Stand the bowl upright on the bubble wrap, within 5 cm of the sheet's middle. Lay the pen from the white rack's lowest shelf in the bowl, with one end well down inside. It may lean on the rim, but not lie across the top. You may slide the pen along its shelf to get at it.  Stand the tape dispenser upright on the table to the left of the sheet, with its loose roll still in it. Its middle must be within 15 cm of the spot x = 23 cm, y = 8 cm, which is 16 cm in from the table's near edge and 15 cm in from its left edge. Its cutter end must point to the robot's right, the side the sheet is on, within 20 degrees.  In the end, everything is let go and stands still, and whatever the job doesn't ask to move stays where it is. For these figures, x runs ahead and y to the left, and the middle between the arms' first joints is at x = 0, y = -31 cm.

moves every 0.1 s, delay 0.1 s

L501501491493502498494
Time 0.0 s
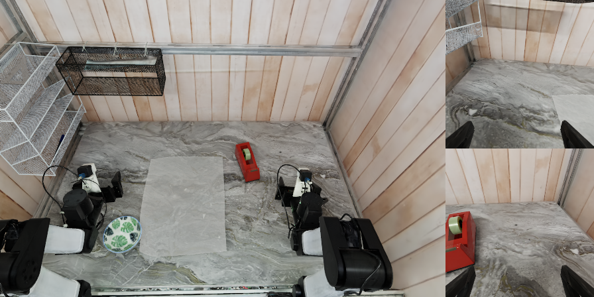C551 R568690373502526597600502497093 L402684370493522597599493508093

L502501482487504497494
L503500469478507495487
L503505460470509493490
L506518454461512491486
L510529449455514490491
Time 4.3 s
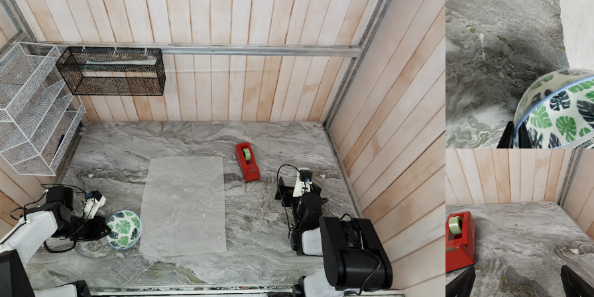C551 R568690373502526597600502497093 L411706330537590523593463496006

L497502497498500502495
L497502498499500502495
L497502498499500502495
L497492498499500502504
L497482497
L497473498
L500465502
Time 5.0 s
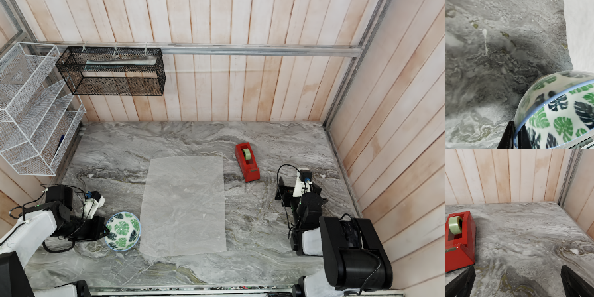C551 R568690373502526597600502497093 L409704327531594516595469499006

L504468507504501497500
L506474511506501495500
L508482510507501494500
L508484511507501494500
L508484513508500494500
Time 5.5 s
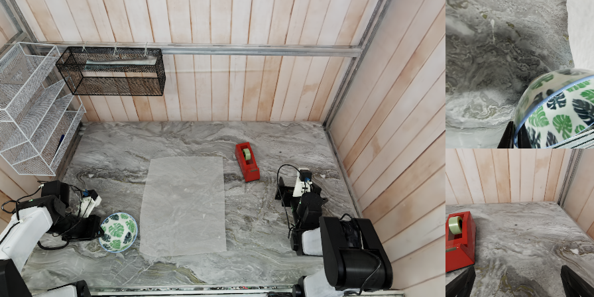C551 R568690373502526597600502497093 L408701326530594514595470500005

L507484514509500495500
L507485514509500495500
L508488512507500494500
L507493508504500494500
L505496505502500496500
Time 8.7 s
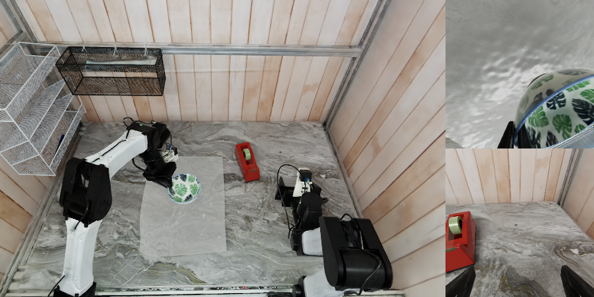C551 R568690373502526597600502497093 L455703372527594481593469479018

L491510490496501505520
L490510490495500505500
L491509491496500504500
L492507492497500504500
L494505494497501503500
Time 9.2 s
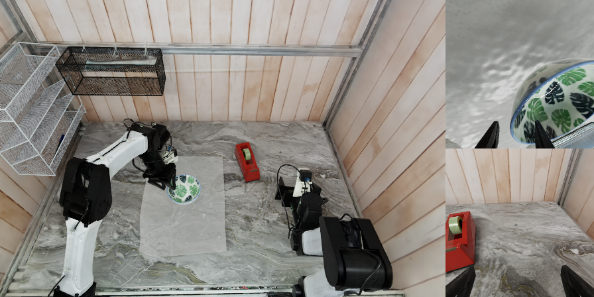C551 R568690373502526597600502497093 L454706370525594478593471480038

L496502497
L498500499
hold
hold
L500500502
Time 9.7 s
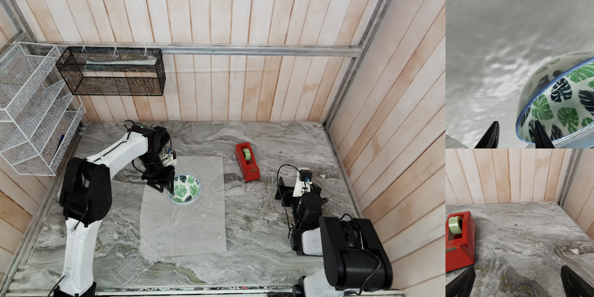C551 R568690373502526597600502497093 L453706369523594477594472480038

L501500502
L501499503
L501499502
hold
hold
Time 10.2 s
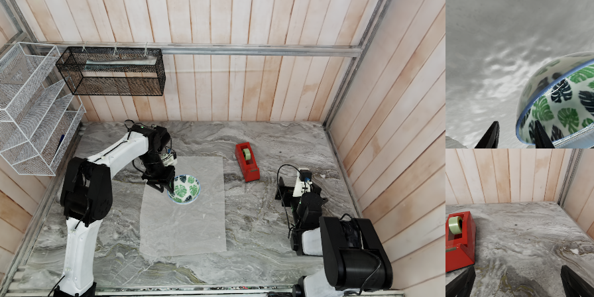C551 R568690373502526597600502497093 L453706370523594477594472479038

hold
L497487503
L494474506
L483461512502499503500
L473455513503499507500
L453463517506499518514
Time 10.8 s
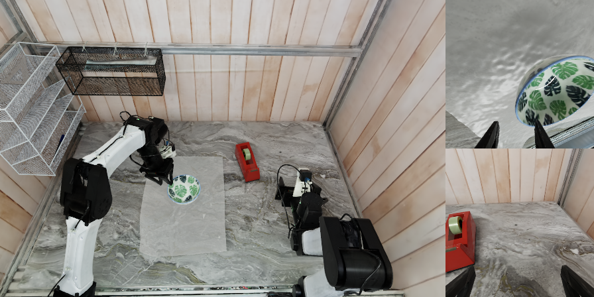C551 R568690373502526597600502497093 L449693377522596484594475478041

L438472521509499528514
L427480525511499535519
L421482529513499539512
L419480532515499540517
L418477535516499541512
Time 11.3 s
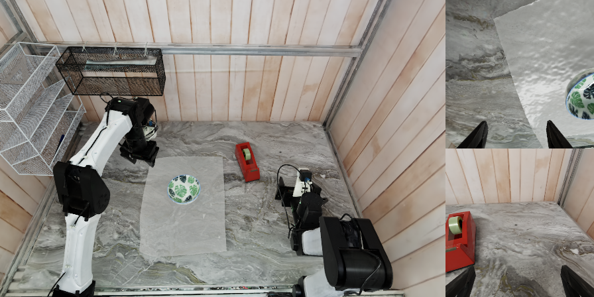C551 R568690373502526597600502497093 L425682388484599501597516479071

L417475537518499541516
L417474540519499542511
L415476540520499541512
L415472540522499540507
L419469537524499536505
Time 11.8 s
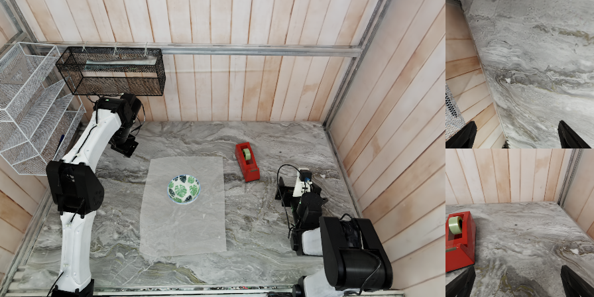C551 R568690373502526597600502497093 L398681397445583512581556481090

L424460536527500533500
L439457532526500527500
L453458529524500522500
L473462523519500515500
L487466516515500510500
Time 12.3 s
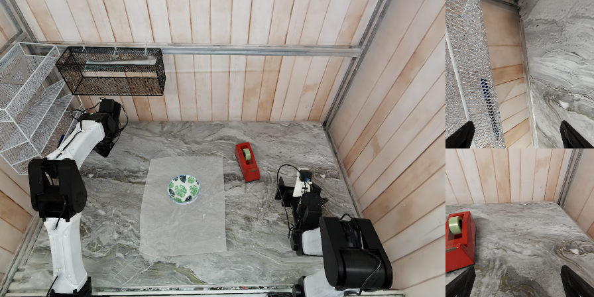C551 R568690373502526597600502497093 L376679404424561525560579490092

L494468510513500506500
L496472505511499505500
L496474502510498504500
L497475501509498503500
L498477501508498502500
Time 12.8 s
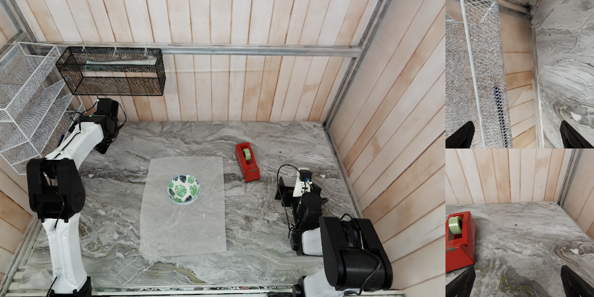C551 R568690373502526597600502497093 L375675406422557528557582494092

L499484501506499501500
L500495501503499501500
L500503501
L501506500
L501506500
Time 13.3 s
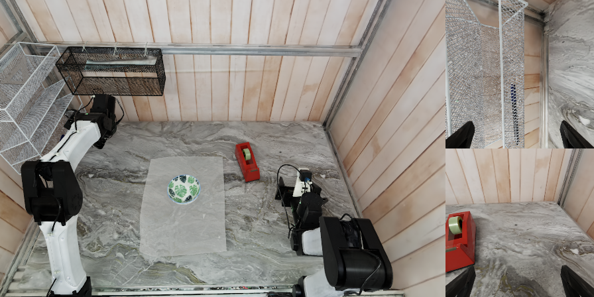C551 R568690373502526597600502497093 L375670406421553530556583500092

L501506500
L501506500
L501505500
L500504500
L500504500
L500504500
L500504500
L487511498
L474518495498500499500
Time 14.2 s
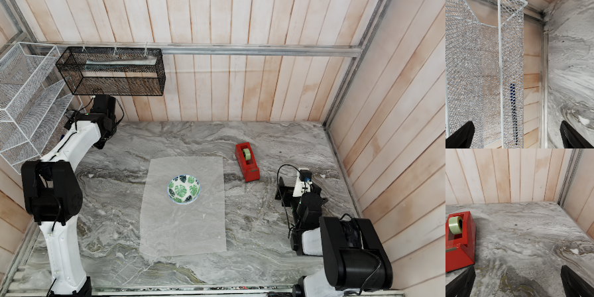C551 R568690373502526597600502497093 L374673405421554529556583499092

L475515495
L471510499
L475506504504501498500
L483504506504502498500
L484504506504503496500
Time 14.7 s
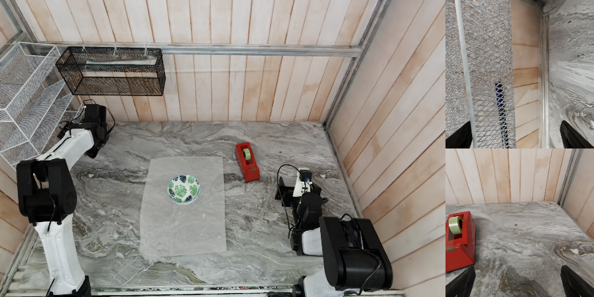C551 R568690373502526597600502497093 L364681402421555525557582498092

L486506506504503495500
L487509505502503494500
L488508505502503495500
L492504506502503496500
L497507506501503493500
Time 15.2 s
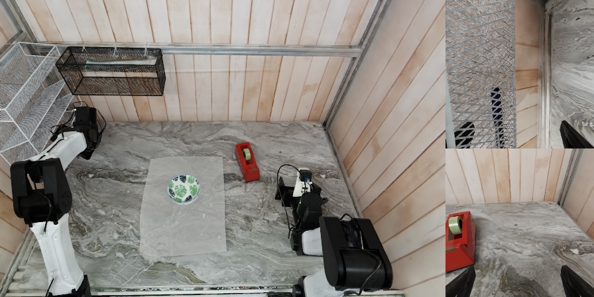C551 R568690373502526597600502498093 L359684403423558527560580500092

L499510505501503490500
L499511505501502488500
L498509504501501490500
L502507504501501488500
L506507504501501485500
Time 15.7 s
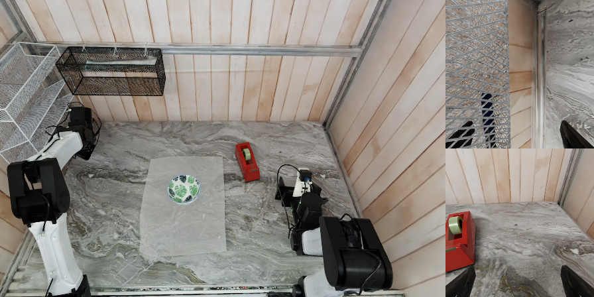C551 R568690373502526597600502497093 L358686403430565528568574500092

L508506504500501485500
L505505503500501488500
L503506501499501492500
L501506501499501495500
L500504502500501497500
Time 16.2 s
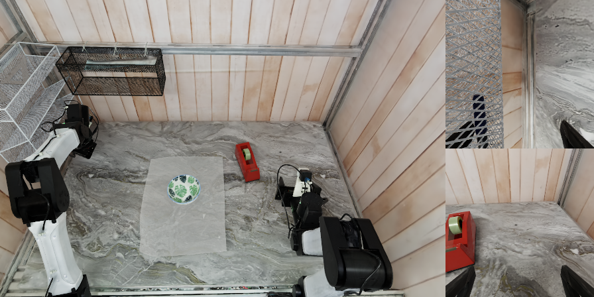C551 R568690373502526597600502497093 L360687403437572529575566500092

L499503503
L499502503
L499502502
L499500502
hold
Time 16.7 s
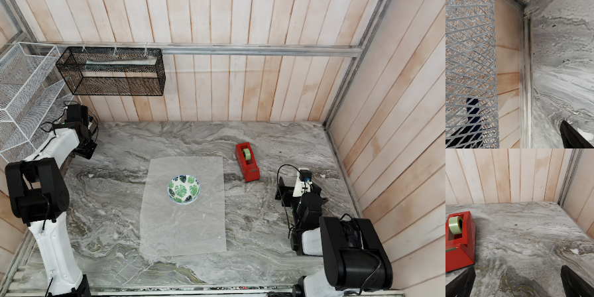C551 R568690373502526597600502497093 L360688403439573529577564500092

hold
hold
hold
L503499500499500496500
L507498500499500491500
L510498499500500488500
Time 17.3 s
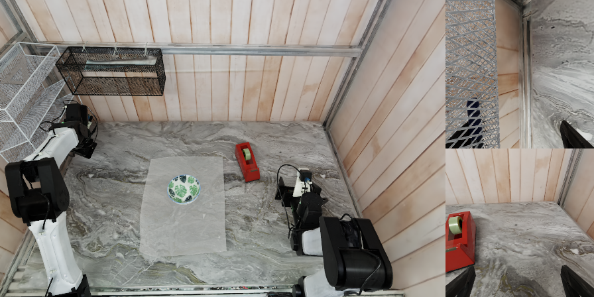C551 R568690373502526597600502497093 L360687405442576530579561500092

L511499496500499486500
L513501495499499485500
L513500496499500485500
L513501497499500485500
L514502496498500484500
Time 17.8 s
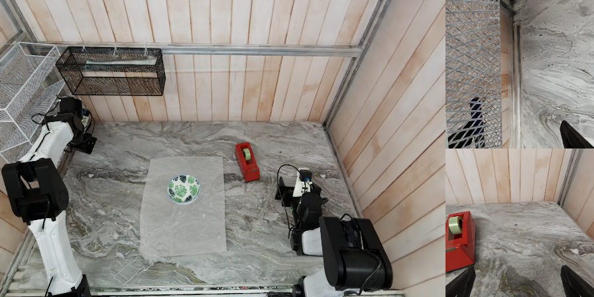C551 R568690373502526597600502497093 L363685405454583531588548501092

L514502496498500484500
L515502495498500484500
L517502494498500485494
L519502495498500486494
L515502496498500490490
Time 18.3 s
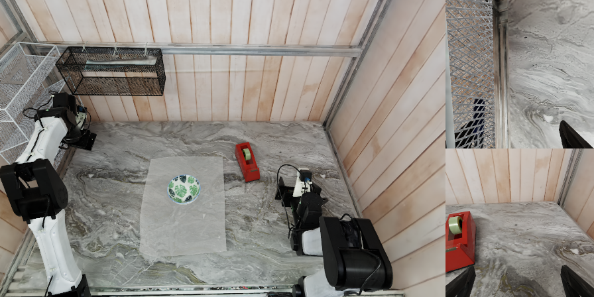C551 R568690373502526597600502498093 L367684405469590531595532502087

L510503497498500493493
L507504496498501496500
L507506496498501497500
L507506497498501497500
L507506497498501497500
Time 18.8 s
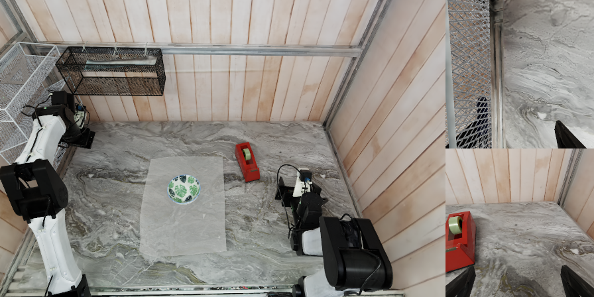C551 R568690373502526597600502498093 L367683405471591531595530503080

L507505490496500497500
L506505484494500497500
L506505472489499497500
L506505462486497497500
L507505452481496497500
L507504446479495497500
L508502446479496497500
L507502448479496498500
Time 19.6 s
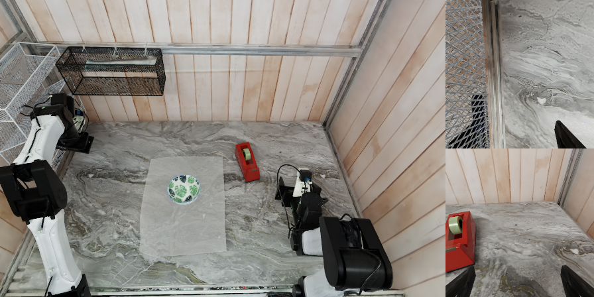C551 R568690373502526597600502497093 L368684396471594518596529503080

L506502454481496498500
L505501458483497498500
L505500461484497498500
L506500464485497498500
L506500467486498498500
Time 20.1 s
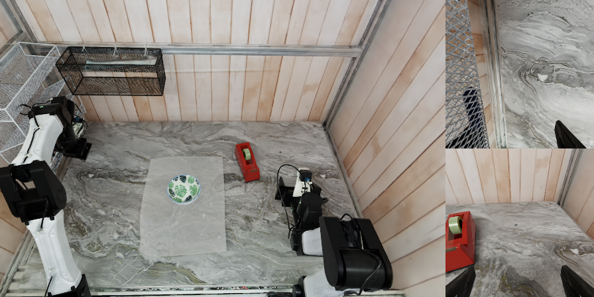C551 R568690373502526597600502497093 L368685386471596503596529503080

L506499470487498498500
L505499474488498498500
L505499479491499498500
L505499485493500498500
L504500489495500499500
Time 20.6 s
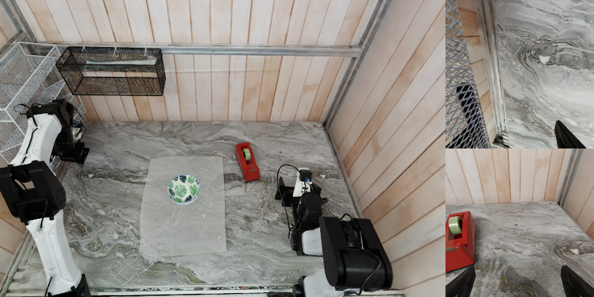C551 R568690373502526597600502498093 L368684381472596496596528503080

L504500491496500499500
L501498491496501501512
L498496491496501503512
L497495493497501503507
L496495497498501504500
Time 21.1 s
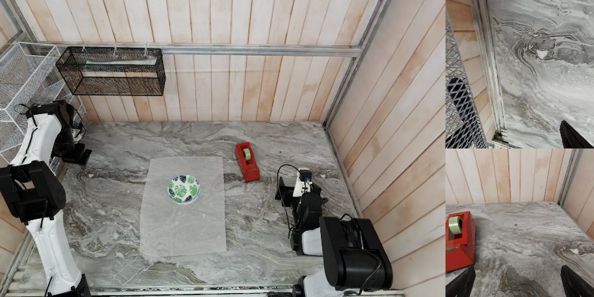C551 R568690373502526597600502497093 L369685379474596493597526503092

L496495498499501504500
L496495499499501504500
L495495500500500504500
L495495500500500504500
L495496501500500503500
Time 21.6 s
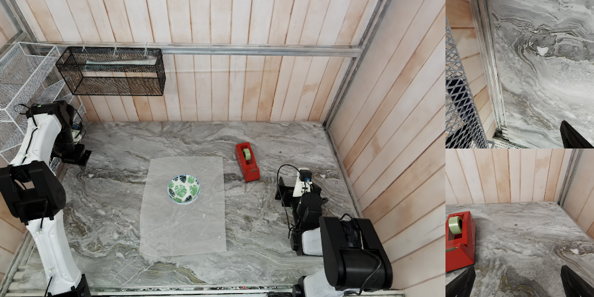C551 R568690373502526597600502497093 L369685378474596491596527503092

L496496501
L497498501
hold
hold
hold
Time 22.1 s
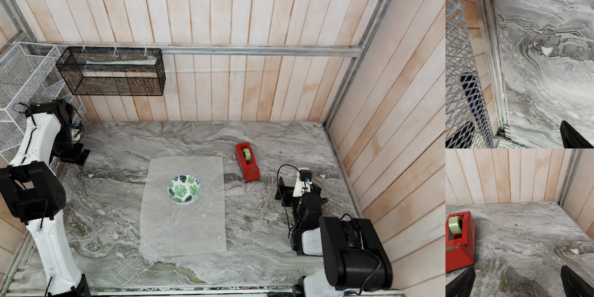C551 R568690373502526597600502498093 L368683378471595492596529503092

hold
L494499502501500507500
L488496504502500514500
L485497505502500518500
L486495506504500520500
L487491506505500521500
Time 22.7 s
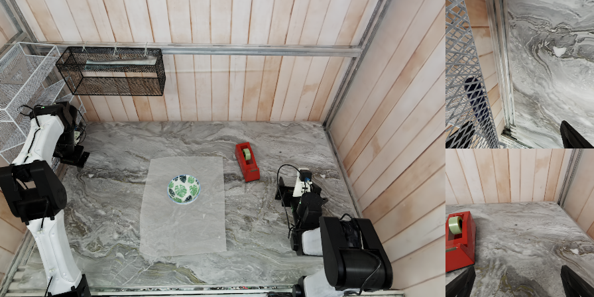C551 R568690373502526597600502498093 L365686379459591489591541501092

L487488506507500521500
L486484506509500521500
L484482507509500522500
L486479508510501523500
L489475509511502523500
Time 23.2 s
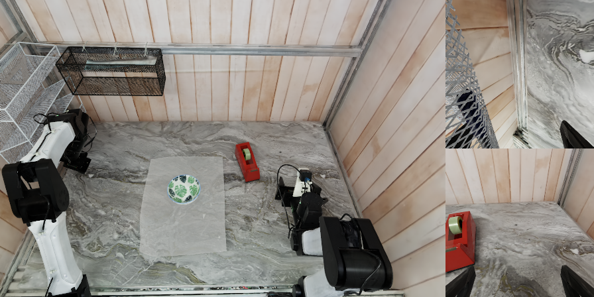C551 R568690373502526597600502498093 L361688379437577490578563498092

L496470509513505522500
L501465509514507521500
L513459509516510517500
L524455511518513512500
L533455508520515505500
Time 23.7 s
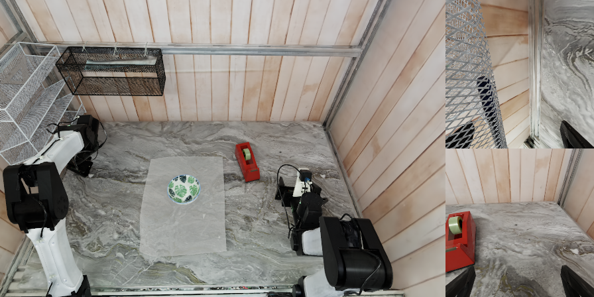C551 R568690373502526597600502498093 L367682379424565506564576495092

L537457505521516499500
L527465504517513498500
L517477491515511493494
L510488479513511489494
L507494471511510488488
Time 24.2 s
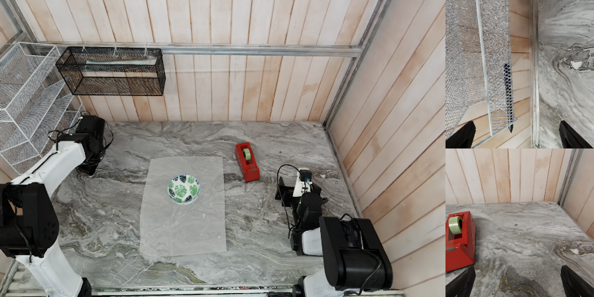C551 R568690373502526597600502498093 L376675374428565524566575495087

L501490472514511486488
L495489476516510485488
L494493479515510486488
L491492490513508489488
L491493500511507492488
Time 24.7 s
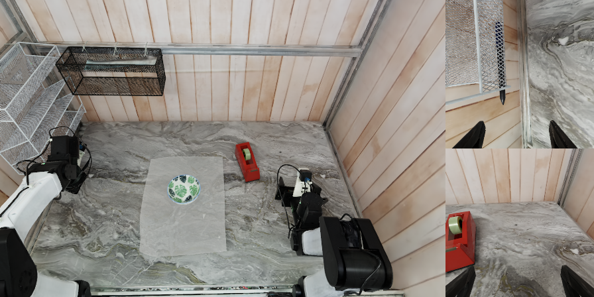C551 R568690373502526597600502498093 L373675359441573535577563498064

L490494504509506494488
L491494504508505495488
L493492503508504497488
L494489503509504498488
L494489503509503498491
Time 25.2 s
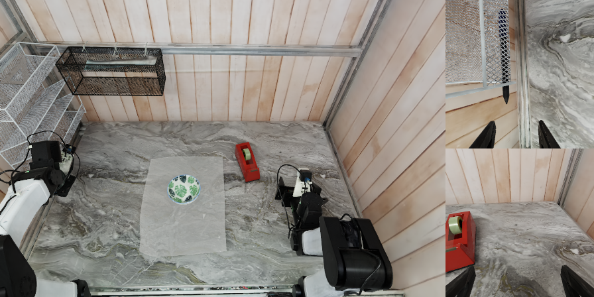C551 R568690373502526597600502498093 L368676357447576538581558498039

L493489503509503498495
L493489503508502499500
L495489503508502499500
L498489504508503500500
L499489505508503500500
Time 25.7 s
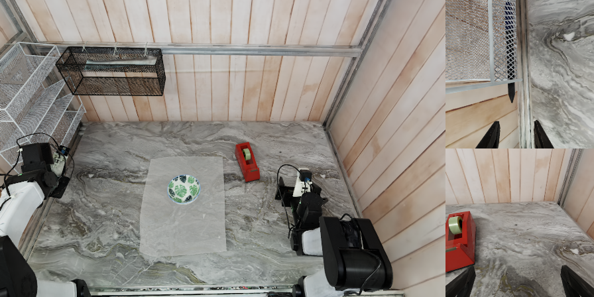C551 R568690373502526597600502497093 L365676357449576539583556499036

L500488505507502500500
L500488505507502501500
L500488505507502501500
L500488505507502501500
L500489504506501501500
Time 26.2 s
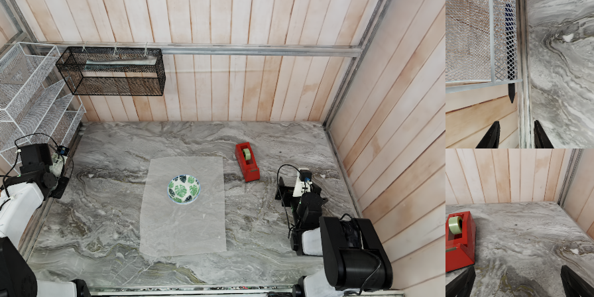C551 R568690373502526597600502498093 L365675357449575542583556499036

L500493503504501500500
L500498502
hold
hold
hold
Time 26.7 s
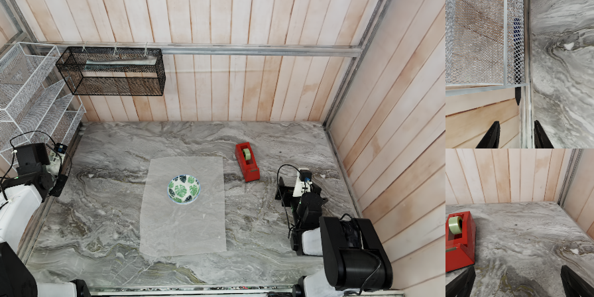C551 R568690373502526597600502498093 L365673358449574545582557500036

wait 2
L496506505500499500500
L492511510
L489516514500498500500
L488520517499497500500
L488518518
L487515518
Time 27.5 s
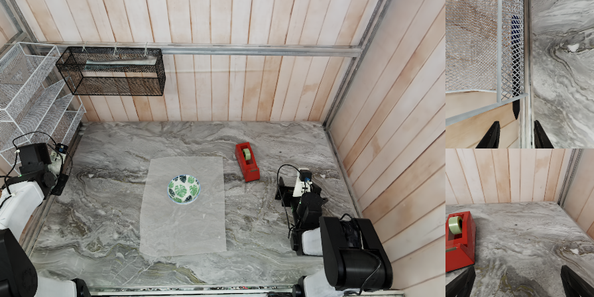C551 R568690373502526597600502498093 L362680362449575543583556500036

L489507514502497501500
L492499511502498501500
L495495509503498501495
L496494507502498501495
L496495506502498501490
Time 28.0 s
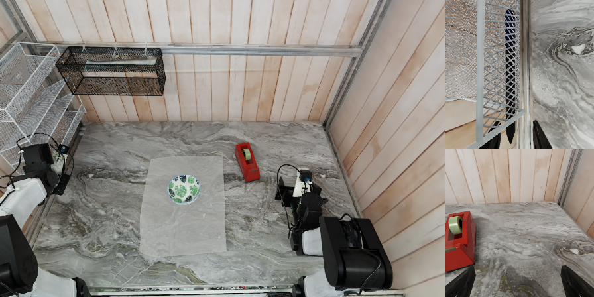C551 R568690373502526597600502498093 L360682364449575543583556501032

L496496506501498501490
L497497505501499501490
L498498503501499501490
L499499501500499500490
L500500500500500500492
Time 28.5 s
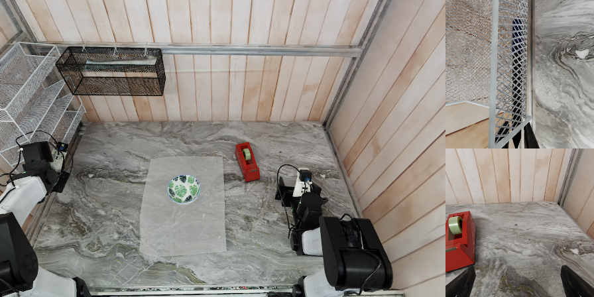C551 R568690373502526597600502497093 L359681365448574543582557503012

L501500500500500500494
L501501499499500500495
L501501499499500500495
L501501499500500500495
L501501499500500500505
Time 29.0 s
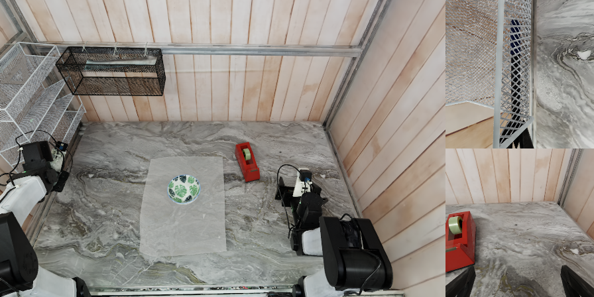C551 R568690373502526597600502497093 L359681365447573543582557504008

L500497489
L499494479
L500491458
L501489441
L504490435
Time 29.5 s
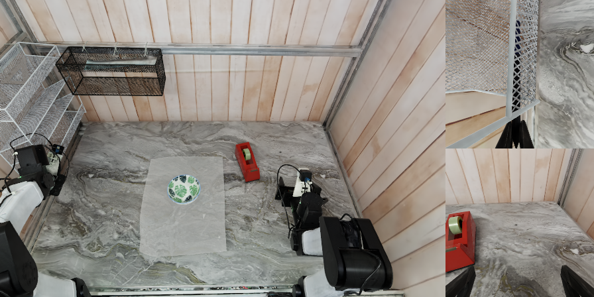C551 R568690373502526597600502497093 L358678356445572543581558507008

L506494438498503499500
L508500450496505498500
L509506459495505497500
L509509476495505497500
L509511487496505497500
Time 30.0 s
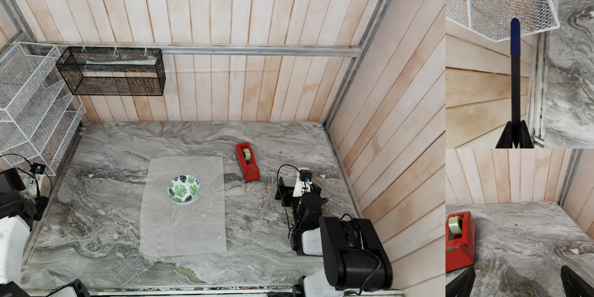C551 R568690373502526597600502497093 L358673337443571543580559509008

L508511494497505497500
L507510495497504497500
L506508496498503498500
L505507496498503498500
L504505496
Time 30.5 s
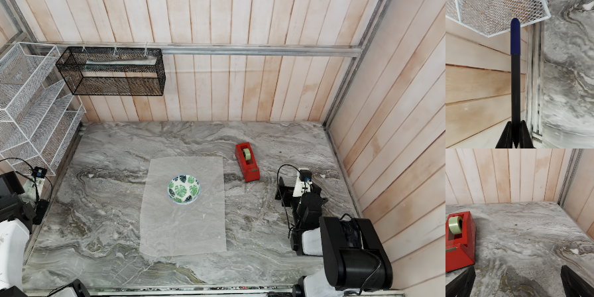C551 R568690373502526597600502498093 L360675336447573543582557505008

L502502498
hold
hold
hold
hold
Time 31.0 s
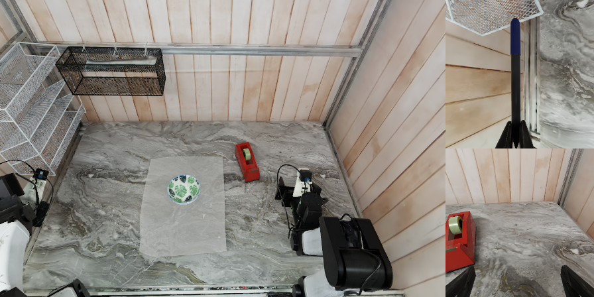C551 R568690373502526597600502498093 L360675335448574543582556503008

hold
L516501500497501498500
L532501500495502496500
L556500501491504493500
L571498501488504492500
L576497501486503491500
L575499499484500490500
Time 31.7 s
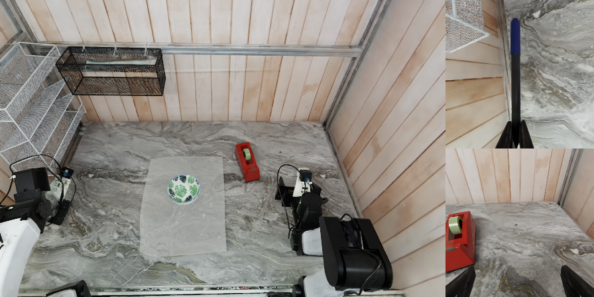C551 R568690373502526597600502497093 L387676340463583541587547483008

L573505498481498490500
L572506499481498490500
L573505500481498491500
L574504502482499490500
L577504503482500489500
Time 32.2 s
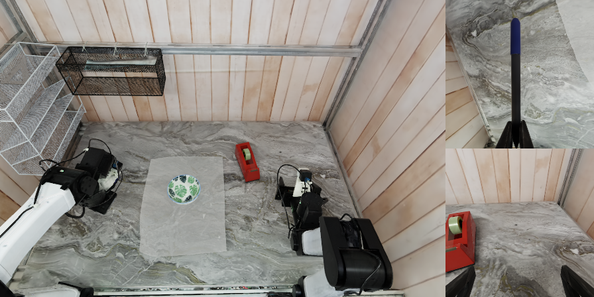C551 R568690373502526597600502497093 L416678345476594524589531467008

L578505503481501489500
L579505503480502489500
L580506502480504489500
L572513501481504490500
L563520500482504492500
